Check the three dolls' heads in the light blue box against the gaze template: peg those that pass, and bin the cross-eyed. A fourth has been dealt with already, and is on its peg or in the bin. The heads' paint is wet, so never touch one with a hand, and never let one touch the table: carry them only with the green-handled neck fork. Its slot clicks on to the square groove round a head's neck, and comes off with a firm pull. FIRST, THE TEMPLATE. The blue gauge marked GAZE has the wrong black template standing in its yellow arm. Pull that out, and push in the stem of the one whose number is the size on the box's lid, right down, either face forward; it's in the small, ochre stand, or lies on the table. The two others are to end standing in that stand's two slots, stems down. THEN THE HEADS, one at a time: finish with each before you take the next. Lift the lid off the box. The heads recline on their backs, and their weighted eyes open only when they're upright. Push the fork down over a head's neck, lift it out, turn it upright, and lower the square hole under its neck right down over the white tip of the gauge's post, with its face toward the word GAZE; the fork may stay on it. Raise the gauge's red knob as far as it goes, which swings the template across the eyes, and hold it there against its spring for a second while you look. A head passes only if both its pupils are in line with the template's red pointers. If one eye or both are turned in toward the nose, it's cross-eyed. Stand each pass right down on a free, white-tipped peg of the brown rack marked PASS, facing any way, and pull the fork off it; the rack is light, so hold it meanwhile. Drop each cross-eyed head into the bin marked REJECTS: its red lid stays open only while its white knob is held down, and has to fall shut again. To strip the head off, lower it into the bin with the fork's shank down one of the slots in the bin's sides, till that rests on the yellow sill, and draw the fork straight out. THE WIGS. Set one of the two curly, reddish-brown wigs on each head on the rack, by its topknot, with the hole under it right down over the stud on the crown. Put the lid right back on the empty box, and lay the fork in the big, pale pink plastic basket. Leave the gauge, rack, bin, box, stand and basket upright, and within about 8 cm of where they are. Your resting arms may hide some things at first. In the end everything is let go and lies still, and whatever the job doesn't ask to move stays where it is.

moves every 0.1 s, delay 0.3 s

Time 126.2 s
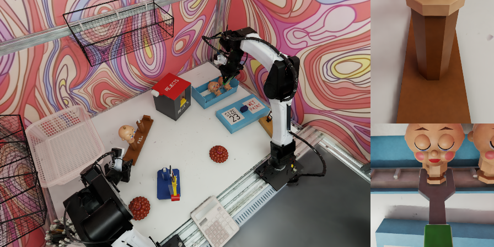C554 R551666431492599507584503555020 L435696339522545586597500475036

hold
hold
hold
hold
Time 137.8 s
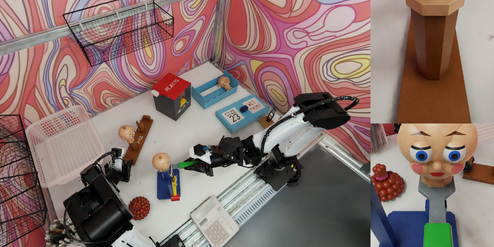C554 R498672321405532492492500600020 L435696340522545586597500475036

R500505500
R500505500
R500505500
R500504500
R500503500
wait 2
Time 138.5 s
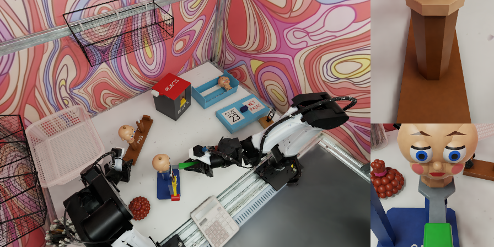C554 R498673321406533492492500600020 L435696340522545586597500475036

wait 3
R500502500
R500503500
R500507500500500498490
R500510500
R500510500500500498490
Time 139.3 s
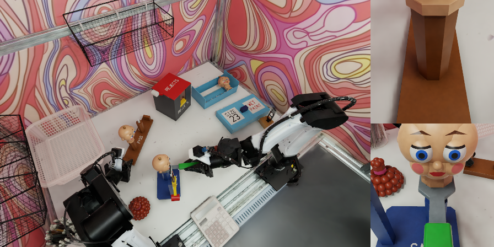C554 R498674321406533492492500600020 L435696340522545586597500475036

R500510500
R501509500
R501506500
R502502500500500499537
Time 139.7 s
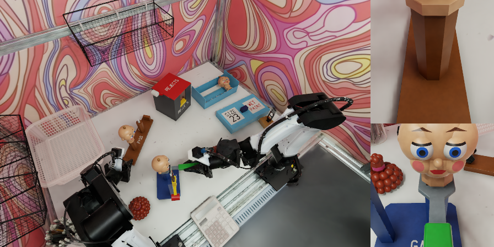C554 R498676321406535493492500600020 L435696340522545586597500475036

R502502500500500499537
R502502500500500499528
R502502500
R502502500
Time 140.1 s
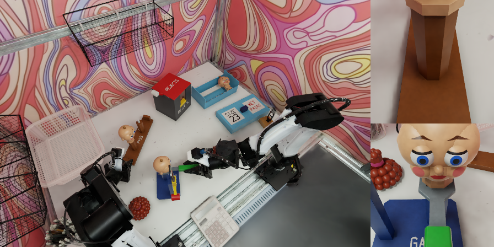C554 R498677321407536493492500600041 L435696340522545586597500475036

R502502500
R503500501496503498500
R504497503493505496500
R503481496480509502500
R501465489468513509500
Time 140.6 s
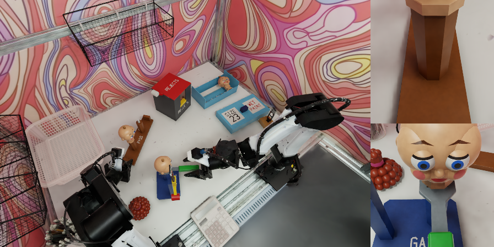C554 R498677321407536493492500600055 L435696340522545586597500475036

R501463476455515514500
R501468469445516518500
R502483467443515516500
R503498469444515512500
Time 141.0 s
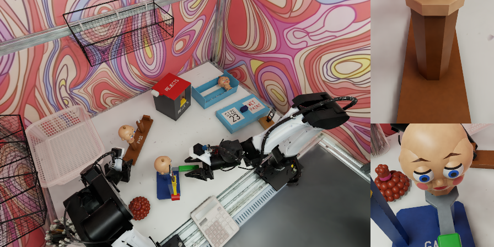C554 R499672318405532492498519598055 L435696340522545586597500475036

R501506472451513507500
R499505473456512506500
R494502478466509505500
R489499479475507504500
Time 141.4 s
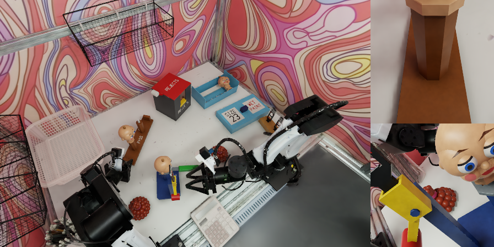C554 R500670304402518490504564577055 L435696340522545586597500475036

R488495486486504503500
R491496490494502502500
R495499496
R496501498
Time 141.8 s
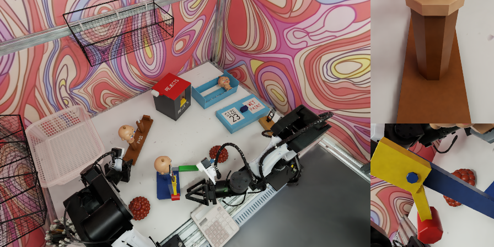C554 R499674294401514491507585552055 L435696340522545586597500475036

R497501498
R497500498
R497500498
R497501498
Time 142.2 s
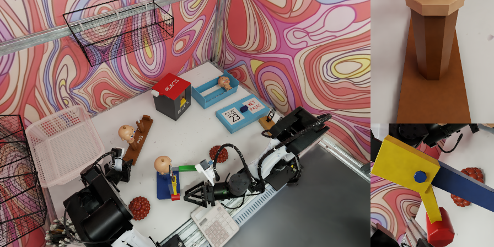C554 R498673294401513491507586550055 L435696340522545586597500475036

R498501499
hold
hold
hold
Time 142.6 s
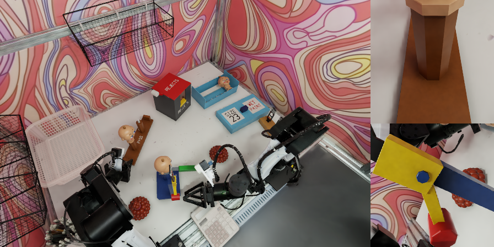C554 R498673293401513492507586550055 L435696340522545586597500475036

hold
hold
R495501497500498500500
R490501494501496500500
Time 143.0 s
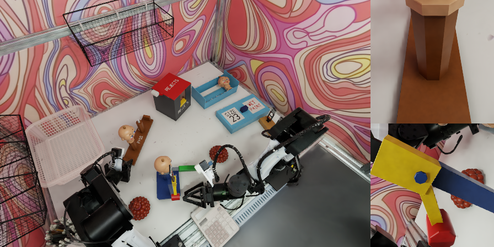C554 R498673293401513492507586551055 L435696340522545586597500475036

R480505495500496499500
R474507496499496498500
R477505499491499496500
R485502497483502493500
R495493494473503492500
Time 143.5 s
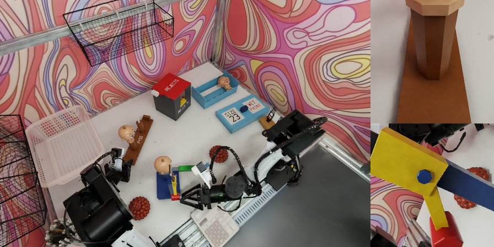C554 R494674292401512491506586550055 L435696340522545586597500475036

R500486494465504491500
R503475496467503493500
R503466496471502495500
R502462499477501497500
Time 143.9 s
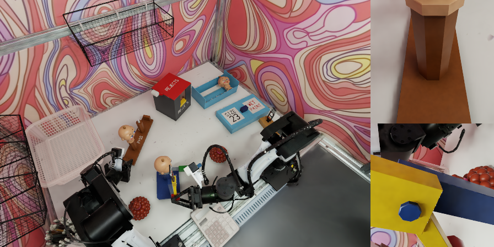C554 R488673291402516492513594530055 L435696340522545586597500475036

R501458502480500499500
R500459505483500501500
R500462508486500503500
R499469510490500503500
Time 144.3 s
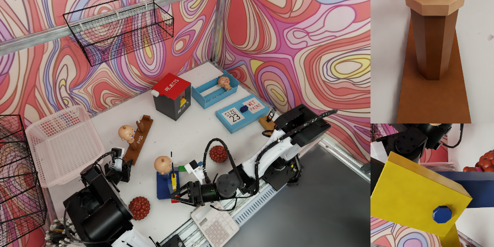C554 R488663290402517491517598506055 L435696340522545586597500475036

R498473510493500504500
R499477508495500504500
R499480505497500504500
R499481504497500503500
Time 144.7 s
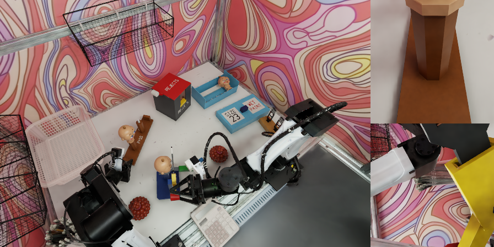C554 R488657291402515490516599496055 L435696340522545586597500475036

R499482504498500503500
R500482504498500503500
R500482504498500504500
R500482504498500504500
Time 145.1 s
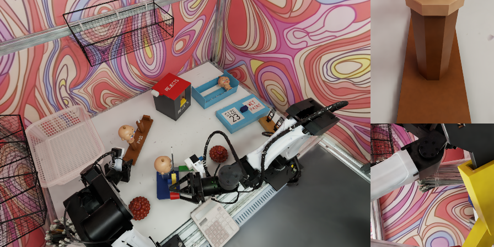C554 R488656292402515490516599495055 L435696340522545586597500475036

R500484503498500503500
R499488502498500503500
R499491501
R499495500
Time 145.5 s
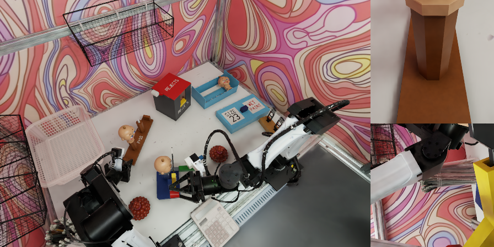C554 R488654293401514490515599494055 L435696340522545586597500475036

R499496500
R499496500
R499497500
R500497500
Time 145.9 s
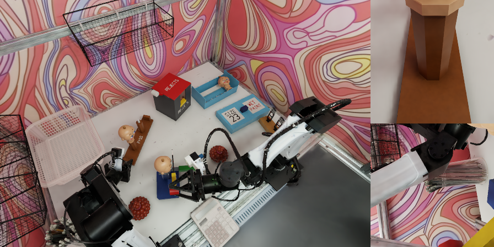C554 R488652293401513490514599493055 L435696340522545586597500475036

R500498500
hold
hold
hold
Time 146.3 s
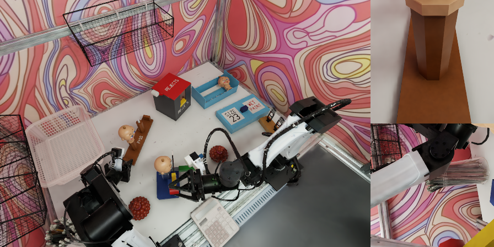C554 R488652293401513490513599493055 L435696340522545586597500475036

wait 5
R500497500500500502500
R499495500501501503500
R499499497502501505500
R499503493504501506500
R501513491507500506500
R503523491510501505500
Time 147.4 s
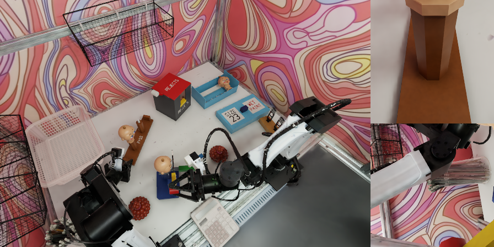C554 R488651293401511490512599492055 L435696340522545586597500475036

R507531496513501503500
R510542497516500500500
R517550502520499496500
R523553506523499493500
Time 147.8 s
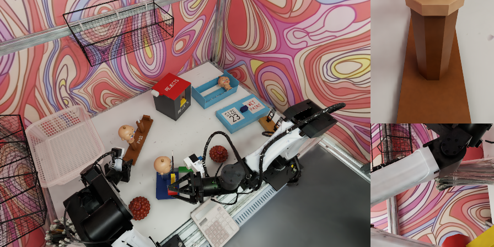C554 R487652291400502490502600495055 L435696340522545586597500475036

R530550510529498491500
R534546510533496489500
R535536516543494490500
R534525523550492492500
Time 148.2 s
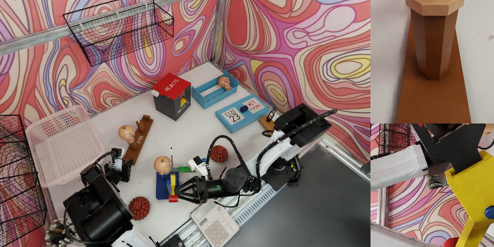C554 R493660293401502490501599510055 L435696340522545586597500475036

R525520527556491494500
R518524530560491494500
R510531527562492493500
R506535523562492492500
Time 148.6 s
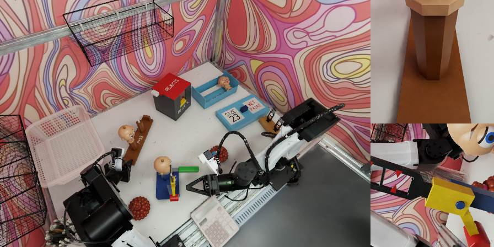C554 R502659300401502489497590544055 L435696340522545586597500475036

R501535519560492493500
R498535518559493494500
R495535516555494495500
R492536513551495496500
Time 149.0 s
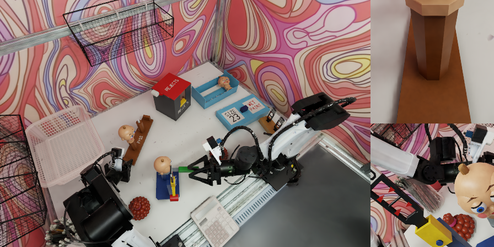C554 R501657311400501491493561579055 L435696340522545586597500475036

R491542510539497495500
R492542507529498495500
R496546503516498494500
R499548500507498492500
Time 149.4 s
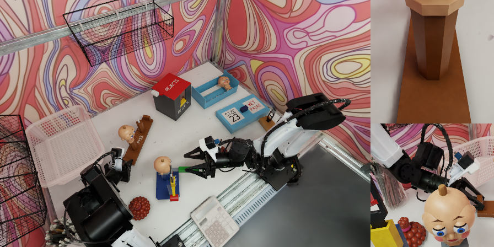C554 R497661320400502493493512599055 L435696340522545586597500475036

R503550498503498489500
R505550497503498486500
R507541497503498487500
R507535497502498488500
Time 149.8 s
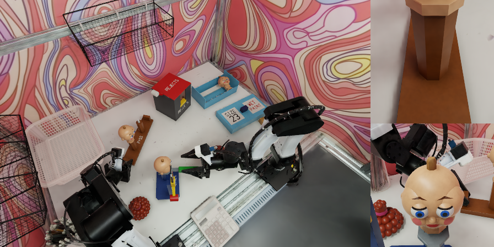C554 R495670321400504494494502600055 L435696340522545586597500475036

R507532498502498489500
R507532498502498488500
R507533497502498488500
R507534497502498488500
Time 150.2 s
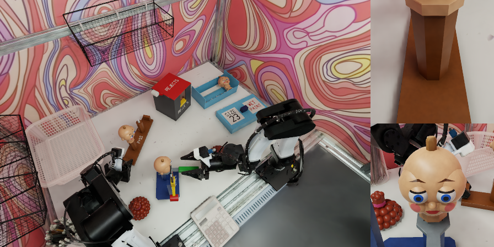C554 R495672321400505494494502600055 L435696340522545586597500475036

R507532498502498488500
R506525498502498490500
R504514498501498494500
R502507499501499497500
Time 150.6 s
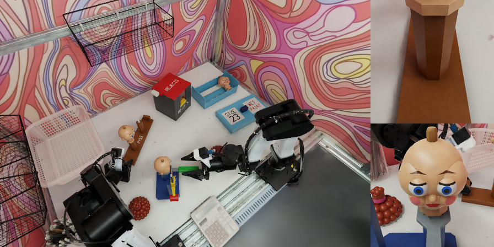C554 R496677321401510493493501600055 L435696340522545586597500475036

R501503500
hold
hold
hold
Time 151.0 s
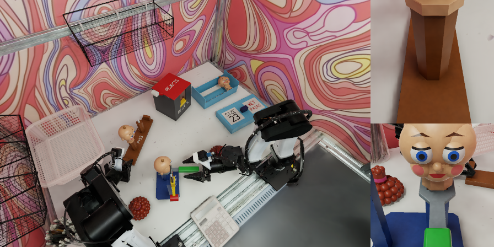C554 R497680321402515492492501600055 L435696340522545586597500475036

R500499500500500500460
R500499500500500500460
R500499500500500500464
R499499500500500501480
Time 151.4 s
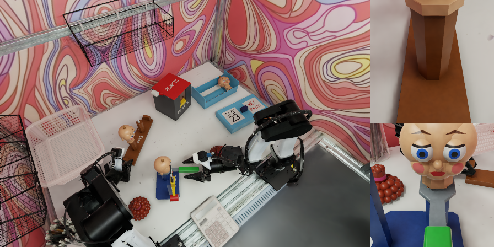C554 R497680321402516491491500600036 L435696340522545586597500475036

R499498500500500501481
R500498500500500500481
R499495500500500502490
R499492500
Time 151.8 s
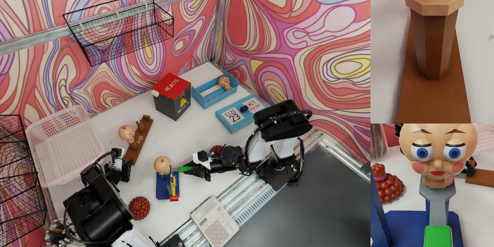C554 R497680321402516491491500600020 L435696340522545586597500475036

R499483500499500505490
R499475500499500507490
R499470500499500509490
R500465501499500511490
R499470501499501510490
R499476500499501508490
R499481500499500507490
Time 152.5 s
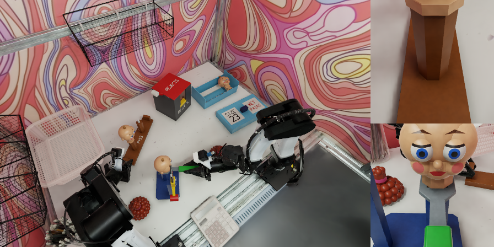C554 R497678321401514491491500600020 L435696340522545586597500475036

R499482500499500506490
R499482500499500506490
R499482500499501506490
R499484500499501506490
R499489500499500504490
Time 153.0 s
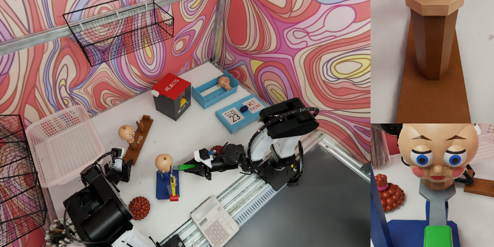C554 R497676321401512491491500600020 L435696340522545586597500475036

R499492500499500503490
R499494500
R499495500
R499496500
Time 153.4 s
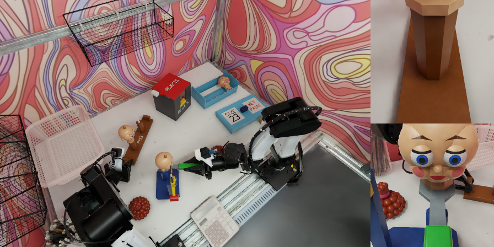C554 R497673321401509491491500600020 L435696340522545586597500475036

R499498500
hold
hold
hold
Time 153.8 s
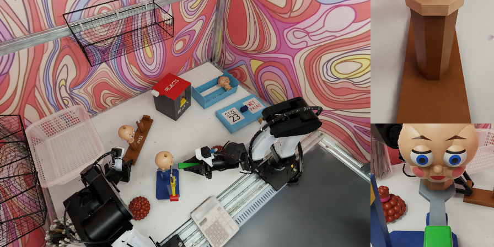C554 R497672321401507491491500600020 L435696340522545586597500475036

hold
R500505500500499496490
R500510500501498492490
R500509505501497489490
R500508508501496485490
R495498521500497485490
R491490530499497484490
R482483546499501486490
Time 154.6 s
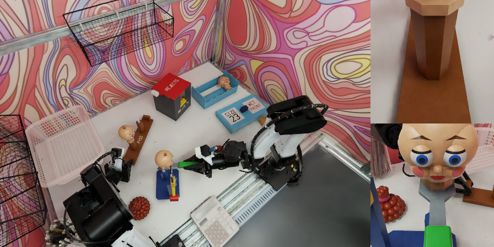C554 R497670323401511491491501600020 L435696340522545586597500475036

R476481556499504486490
R467489564499508486490
R462497568499511486490
R455513567499513486490
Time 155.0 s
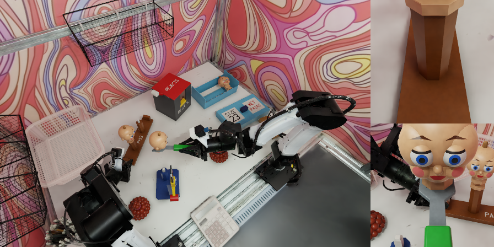C554 R492657336401512495495502600020 L435696340522545586597500475036

R451529565499514485490
R453543555499513487490
R456548548500512490490
R470551531500508492490
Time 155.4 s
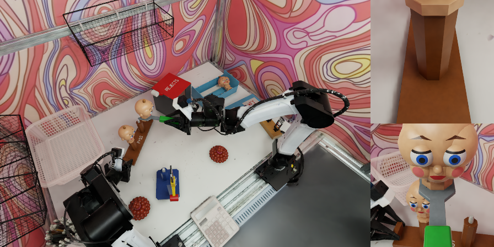C554 R477647360402515510510502599020 L435696340522545586597500475036

R480550519500504495490
R491539508500502496490
R495529504500501497490
R498516503
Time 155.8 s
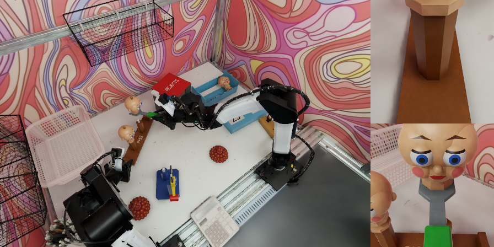C554 R464661373405525519520502598020 L435696340522545586597500475036

R499511503
R499512503
R499513503
R500514503500501497490
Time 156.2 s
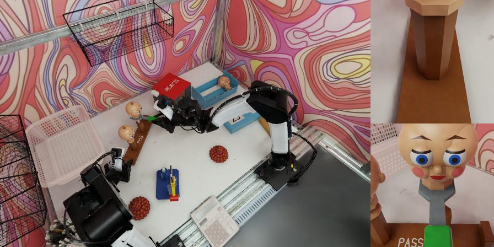C554 R463668374406527519521502598020 L435696340522545586597500475036

R500513502500501497490
R500509502
R500504502
hold
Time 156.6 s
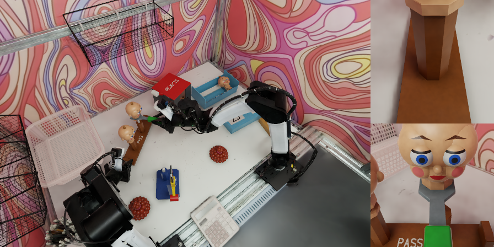C554 R463669374406527520521502598019 L435696340522545586597500475036

hold
hold
hold
hold
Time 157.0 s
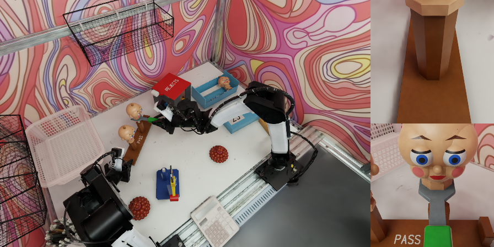C554 R463671374406528520522502598019 L435696340522545586597500475036

R500501500
R500503500500500499490
R501505500500500498490
R501507501
R501509501500500497490
R501511501500500497490
R501510500
R501508499
R501505499
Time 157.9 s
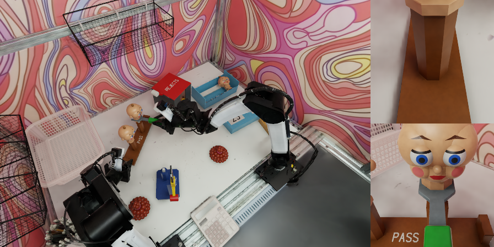C554 R463673375407529521522501598019 L435696340522545586597500475036

R501504500
R501504499
R501503499
R501503499
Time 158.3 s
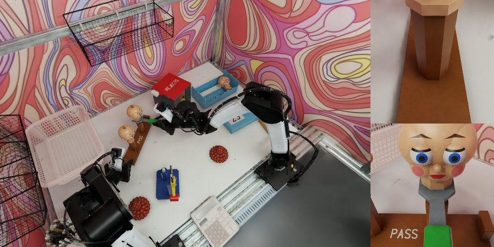C554 R463674375407530521522501598019 L435696340522545586597500475036

R501503499
R501503499
R501503499
R501503499
R501503499
R501502499
R501502499
R501502499
R501502499
R501502499
R501502499
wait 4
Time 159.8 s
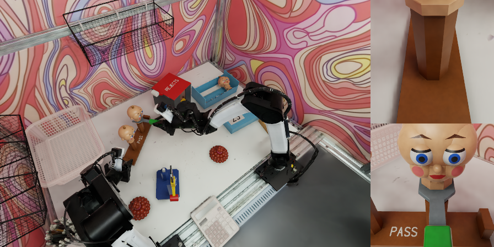C554 R463675375407531521522501598020 L435696340522545586597500475036

R499501500
R499503500
R499506501500500499490
R499507501
R500503500
R501500499
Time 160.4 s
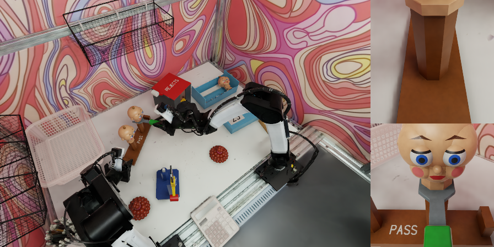C554 R463676375407532521522501598020 L435696340522545586597500475036

R505499498
R510498498
R515496496
R519495495
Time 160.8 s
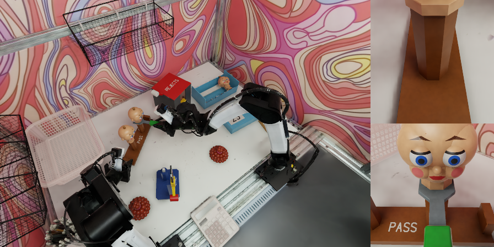C554 R463677375408532521522501598020 L435696340522545586597500475036

R524495494
R526495493
R523496495
R519496496499499498490
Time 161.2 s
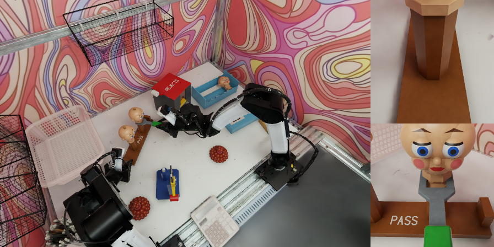C554 R468678373407531521522500598020 L435696340522545586597500475036

R510493499
R505487500
R502486500
R502488499
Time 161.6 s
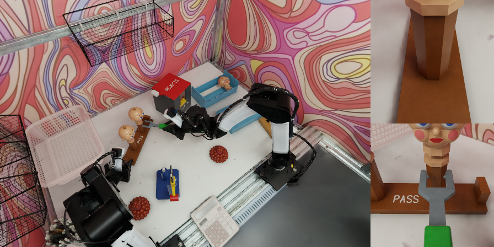C554 R474680372408534521523500597020 L435696340522545586597500475036

R502489499
R502489499
R502490499
R501495499
